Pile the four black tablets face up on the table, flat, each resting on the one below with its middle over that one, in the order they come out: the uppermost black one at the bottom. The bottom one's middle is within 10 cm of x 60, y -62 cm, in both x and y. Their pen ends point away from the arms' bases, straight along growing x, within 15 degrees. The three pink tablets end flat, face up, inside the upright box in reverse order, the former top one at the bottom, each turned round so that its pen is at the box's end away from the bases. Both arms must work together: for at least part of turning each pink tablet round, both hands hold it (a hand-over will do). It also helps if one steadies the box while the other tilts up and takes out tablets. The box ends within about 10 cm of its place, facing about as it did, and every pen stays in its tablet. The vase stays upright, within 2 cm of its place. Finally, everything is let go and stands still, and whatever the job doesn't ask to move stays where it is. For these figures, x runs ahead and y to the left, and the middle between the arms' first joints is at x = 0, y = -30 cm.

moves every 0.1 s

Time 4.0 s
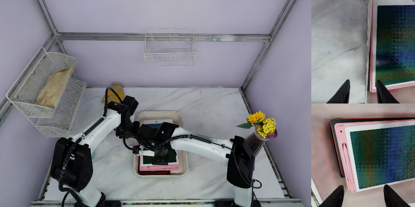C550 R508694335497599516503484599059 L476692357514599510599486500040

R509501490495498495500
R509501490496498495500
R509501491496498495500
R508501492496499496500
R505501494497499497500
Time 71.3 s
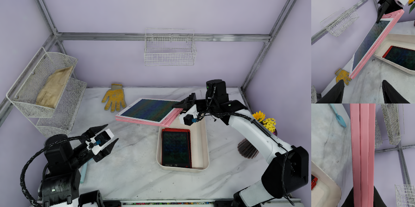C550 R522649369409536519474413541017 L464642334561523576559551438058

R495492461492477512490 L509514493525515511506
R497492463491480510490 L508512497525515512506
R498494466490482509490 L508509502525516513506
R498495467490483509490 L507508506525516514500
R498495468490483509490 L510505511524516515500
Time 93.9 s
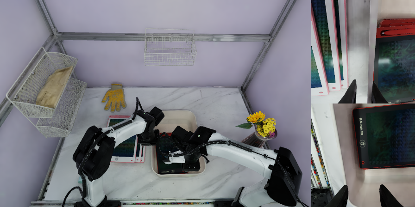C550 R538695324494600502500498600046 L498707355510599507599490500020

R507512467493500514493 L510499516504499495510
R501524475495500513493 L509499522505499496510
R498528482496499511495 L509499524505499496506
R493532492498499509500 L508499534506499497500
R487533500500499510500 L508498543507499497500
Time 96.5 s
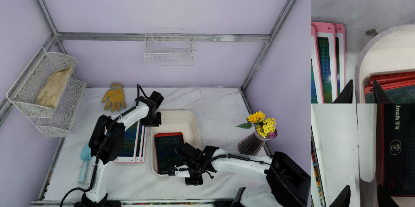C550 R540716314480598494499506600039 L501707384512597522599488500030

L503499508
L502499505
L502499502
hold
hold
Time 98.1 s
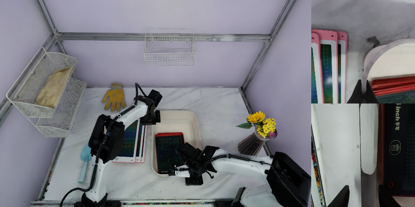C550 R540716315479598494500506600045 L501707387513596524599486501004

R495498508500499500518 L499500495
R495497511500499500512 L498501495
R494498511500499500512 L497501493
R495499509500499500506 L496501492
R495494502500499500489 L496500493
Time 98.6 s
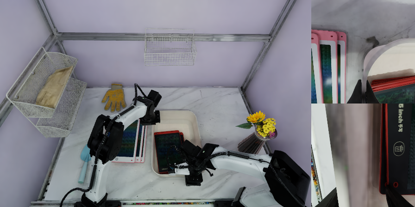C550 R540715317480598495500506600062 L501707387515596525599485500004

R495488496500499500486 L496500493
R495474494500499500483 L496500494
R495460495500499501491 L496500494
R496451496501500501495 L496500494
R498463496 L496500494
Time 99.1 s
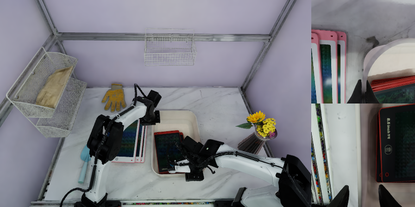C550 R539704316477597496499504600043 L500707387515596525599484500004

R498468501501500495500 L496500494
R496470509504501490500 L496500494
R494474512505501491500 L496500495
R491486522508501488504 L495500495
R492498530511502484500 L496500496
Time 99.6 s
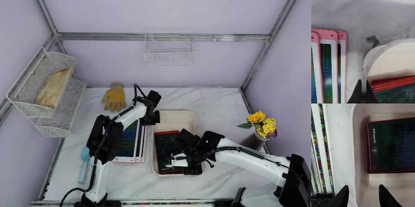C550 R536693321484599502499498600045 L500707387515596525599484501004

R491502530510502484500 L496500496
R490514528511502487500 L497500496
R493525525510502489500 L496500497
R494525519508501492500 L497500497
R493529514507501496500 L497500498
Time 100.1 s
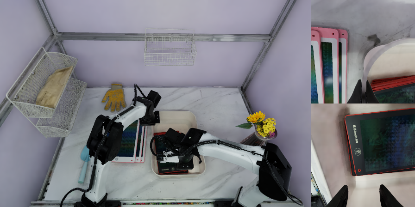C550 R533699329499599511499489599046 L500707386514596524599485501004

R494529509505500498500 L498500498
R494529506504500499500
R492527506
R492523505
R492516505
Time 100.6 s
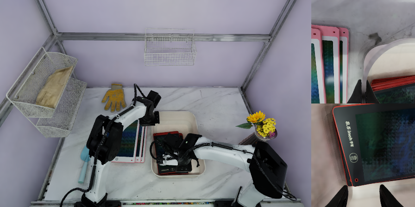C550 R534708330500599513499487599046 L499707386514596523599486501004

R493514504
R493513504
R495515502
R496516502
R496516502
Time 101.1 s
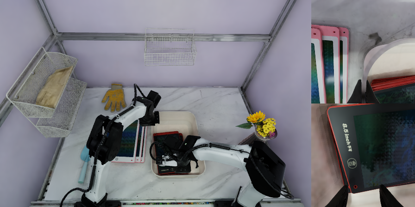C550 R533711330499599514499486599046 L499707386514596523599486501004

R496515502
R496512502
R496510502
R496508502
R497507502
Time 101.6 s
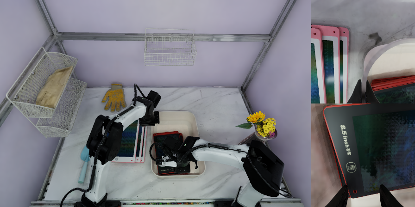C550 R533713331499599514499486599046 L499707386514596523599486501004

R497507501
R498507501
R498506501
R498503501
hold
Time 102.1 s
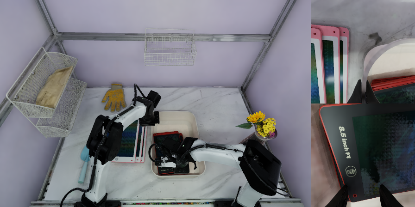C550 R532715331500599514499486599046 L499707386514596523599486501004

hold
hold
hold
R499500503497500500525
R499500505495500500525
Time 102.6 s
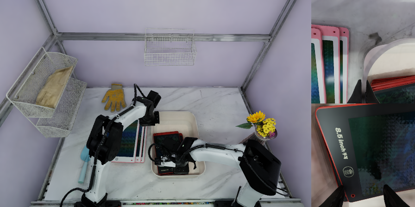C550 R532714331500599516499484599058 L499707386514596523599486501004

R500502503494500500523
R501502500493499500510
R501500498494498501505
R501501496495498500500
R501499502500498500500
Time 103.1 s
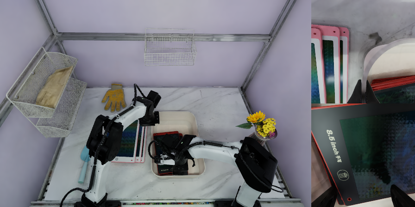C550 R532715333500599513500487599080 L499707386514596523599486501004

R501497508504498500500
R501496514508498500500
R500495519511499500500
R501493523514499500500
R501492528517499500500
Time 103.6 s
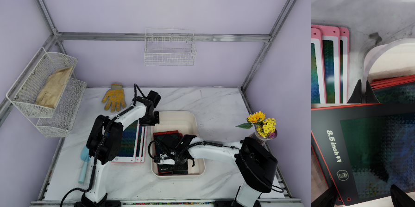C550 R531715335500599517499483599080 L499707386514596523599486501004

R501493539515499500500
R502494548512500500500
R502498549508500500500
R500501545506499499500
R499501530504498499500
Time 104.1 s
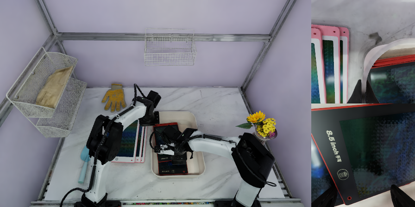C550 R531714348500597526501474597080 L499707386514596523599486501004

R500502520503498499500
R502500521506498499500
R502498526510499499500
R502497528511500499500
R502496527512500499500
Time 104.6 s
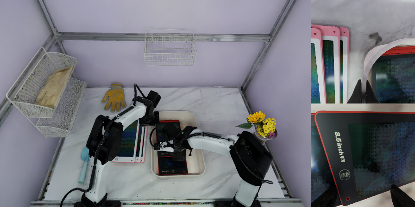C550 R531714353499595530498470595080 L499707386514596523599486501004

R502482525518501500500
R502468527525501500500
R503455528532501500500
R503444531536502501500
R502434532539503503500
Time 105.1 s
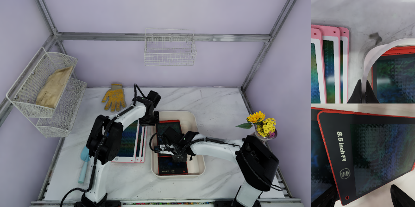C550 R531709353500589545493455589080 L499707386514596523599486501004

R500429534541504504500
R501430531542505505493
R502433528542506505493
R502448521539506506478 L502500500
R501464514535505505482 L502500500
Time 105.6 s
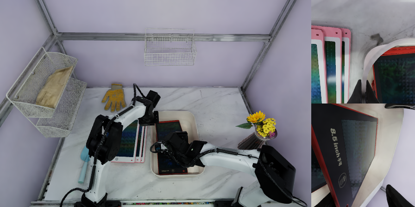C550 R532696357499568573493427568066 L499707386513596524599486501004

R500479510527504505470 L502500500
R499486510521503505479 L502500500
R497482512515503507468
R496482509511503506478
R497485506507502505474
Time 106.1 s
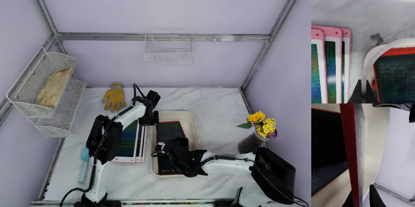C550 R532695358499552585495415552010 L499707386513596524599486501004

R498491503505502503485
R499492503504501503500
R499492503504501503500
R506481500504502503500
R512471498504501503496
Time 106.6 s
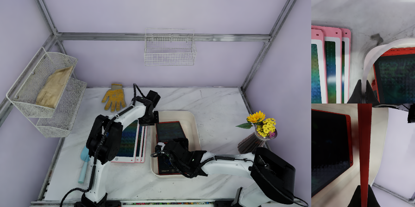C550 R532695358499551586495414551005 L499707386513596524599486501004

R512471498504501503496
R509473500504501503496
R504480502504502503496
R503486503503502502496
R502485503504502503496
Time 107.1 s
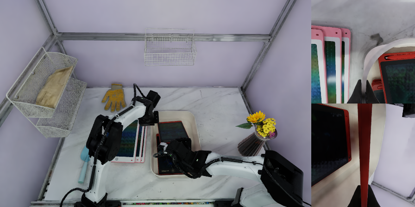C550 R535692357500551586495414551005 L499707386513596524599486501004

R501484504504502504496
R501484504504502504496
R501485504504502504496
R500488503503501503496
R499492502
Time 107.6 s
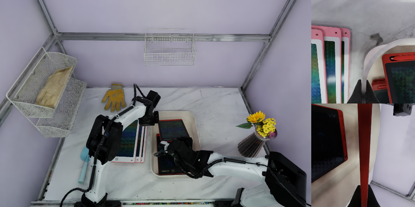C550 R535689357499549587497413549005 L499707386513596524599486501004

R498495502
R498497502
R497497502
R498497502
R498498501
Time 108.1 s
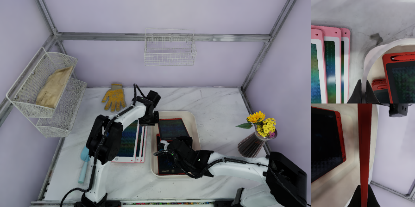C550 R535688357499548588498412548005 L499707386513596524599486501004

hold
hold
hold
R504482498
R509464495
R519452496
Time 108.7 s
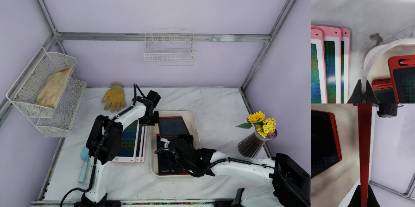C550 R535681357498547588500412547005 L499707386513596524599486501004

R529452497
R539476503497501496496
R541496508495499495496
R540512511493498494496
R532523517492496494496
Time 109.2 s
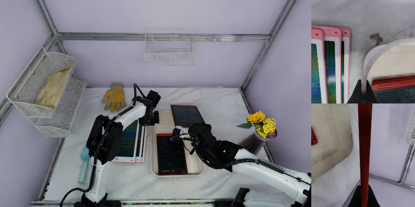C550 R552667362504545589505411544005 L499707386513596524599486501004

R522525523492494495496
R514523530494493498496
R502519521496492499496
R498522523496491500496
R499523527496491500496
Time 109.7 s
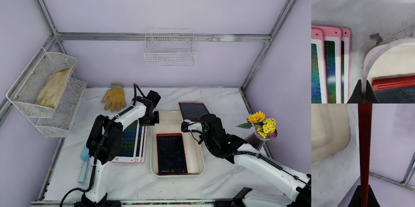C550 R562671373505548588503412548005 L499707386513596524599486501004

R504525535496492500496
R502520526497494500496
R499516525498492501496
R500512529500492503496
R507513537500493503496
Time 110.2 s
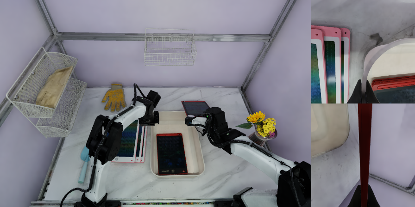C550 R569678384506551586501414551005 L499707386513596524599486501004

R503510529500494503496
R500507529501492503496
R501506531503491503496
R504509539503491503496
R503509529502493503496
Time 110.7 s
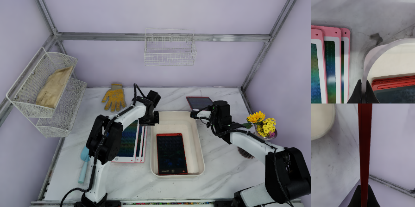C550 R576681394506551586501414551005 L499707386513596524599486501004

R501510529502493503496
R501510531503492503496
R505513539503492503496
R504512529502493503496
R505513527501493503496
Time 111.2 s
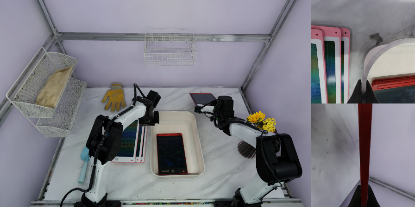C550 R585686407506550586501413550005 L499707386513596524599486501004

R504513528502492503496
R508517534502491503496
R505516525501492503496
R506521521500492503496
R505523522500491503496
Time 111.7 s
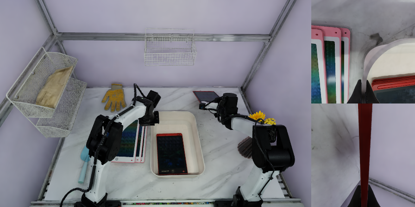C550 R592691416504549587501413549005 L499707386513596524599486501004

R504523523501491503496
R501528515500492503508
R495529507500493503500
R488526503501493503519
R487525499501493503519
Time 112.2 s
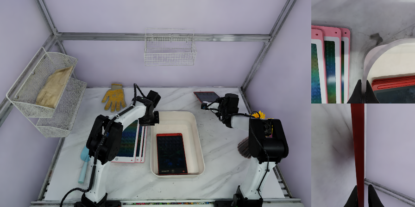C550 R596697421503547588500412547017 L499707386513596524599486501004

R487535492499494503533
R487548485497494503522
R488553475495494502526
R489550468495494502515
R489539470496494502509
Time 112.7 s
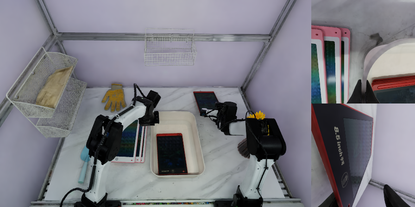C550 R596707415503547588500412547059 L499707386513596524599486501004

R488530476498494503500
R488518475498494503500
R488512470498494503500
R489510473497494503500
R489485474499494503500
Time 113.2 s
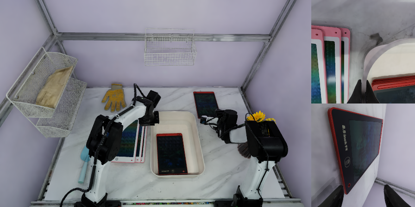C550 R595712407502548587500413548059 L499707386513596524599486501004

R489468473499495502500
R490477474497495502500
R490498479494495502500
R490526483489495502500
R491539483486495502500
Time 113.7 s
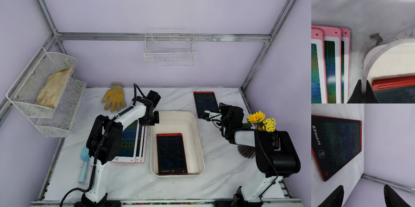C550 R595695405502539592500408539059 L499707386513596524599486501004

R491536484488495502500
R491534485489495502500
R491529488490495502500
R493520493493496502500
R496509497497498501500
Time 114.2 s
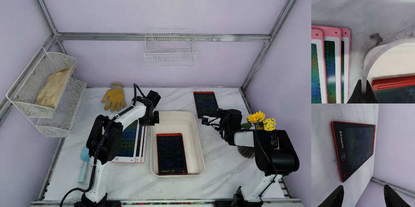C550 R593703401498549587500413549059 L499707386513596524599486501004

R498502499
hold
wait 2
R484485494497501501500
R468472488493502502500
R457458479490503502505
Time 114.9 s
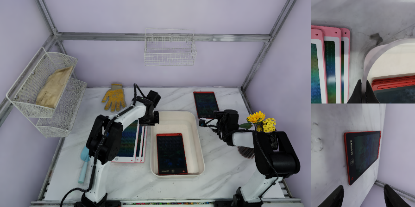C550 R586703398495555584499416555060 L499707386513596524599486501004

R457444476491505502505
R469455470489508501505
R479474464485509500500
R484488462482508499500
R485494460481507499500
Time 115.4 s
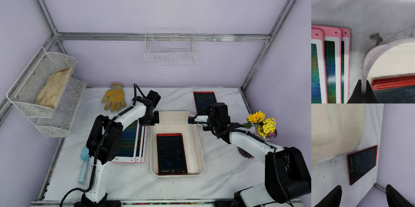C550 R569689388493565575500425566066 L499707386513596524599486501004

R482492461482506499500
R482490462483505499500
R482491461484505499507
R483492460484505499507
R482494458484505499500
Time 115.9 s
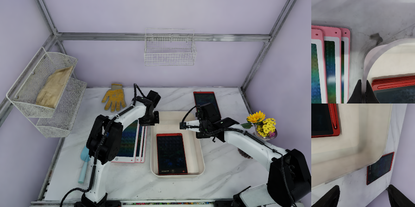C550 R558689374494581559499441581072 L499707386513596524599486501004

R482494458485505499500
R483495458485505498500
R484497458484505497500
R483500459483505497507
R483502459483505496507
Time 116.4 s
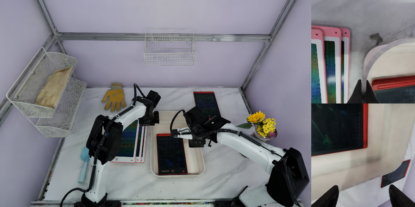C550 R547688359495591542498458591077 L499707386513596523599486501004

R483503458483505496500
R482503458482504496500
R481502458482504497500
R480501458482504497500
R481504457482504497507
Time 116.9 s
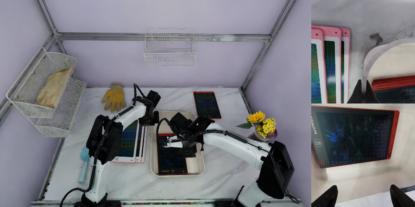C550 R536691345498597523497477597080 L499707386513596523599486501004

R482506457483504497507
R485507460484504497500
R492511472489504498500
R498513484493504499500
R503515492497503499500
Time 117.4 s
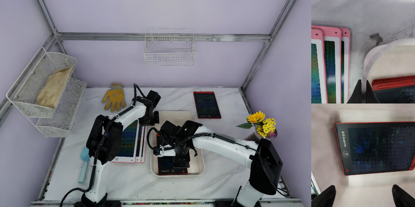C550 R530696334499600509499491600085 L499707386513596523599486501004

R503516495498502499500
R501514497
R499511499
R500509499
R500509498
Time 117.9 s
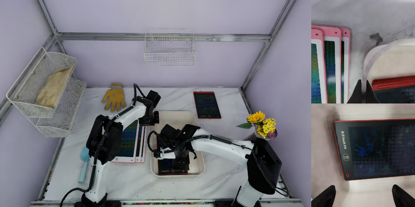C550 R531701333500600508499492600085 L499707386513596523599486501004

R501509498
R501509498
R501506498
R501503498
R501501498
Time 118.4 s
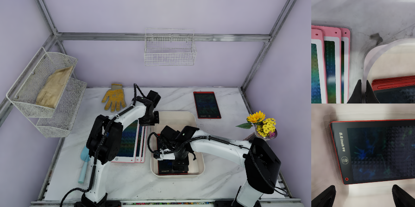C550 R530704333499600509499491600085 L499707386513596523599486501004

R502500497
R502500497
R503500497
R503500497
R503500497
R502500498
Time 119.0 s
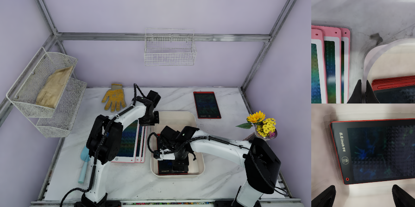C550 R530704333500600508500492600085 L499707386513596523599486501004

R502500498
hold
hold
hold
hold
R513501507503500500500
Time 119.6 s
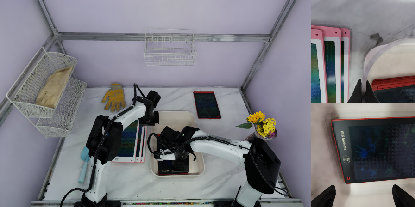C550 R531704333500600508500492600085 L499707386513596523599486501004

R526503515506500500500
R528501517508500500500
R528494526512499503500
R526491530515497505500
R523493528514497504500
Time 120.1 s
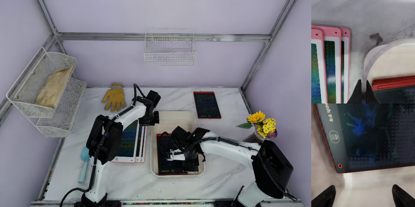C550 R544708335503599511502489599085 L499707386513596523599486501004

R516502525512497503500
R506509521511496503500
R502513517509497503500
R500511517509498503500
R498505519509499503500
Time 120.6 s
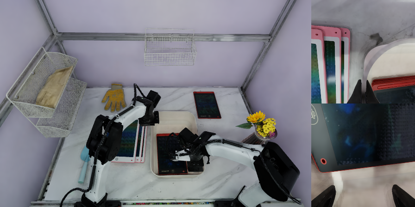C550 R549713337502599516500484599085 L499707386513596523599486501004

R497504517508499503500
R497504515506499502500
R498506513505499501500
R499507512505499501500
R499508510505500501500
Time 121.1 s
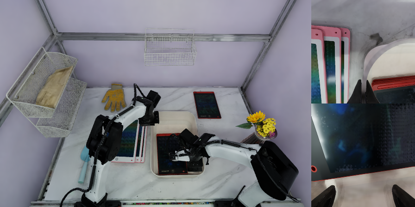C550 R549716339500598518499482598085 L499707386513596523599486501004

R499507510504500501500
R500504510504500500500
R500501510504500500500
R500499510504500500500
R500499510504500500500
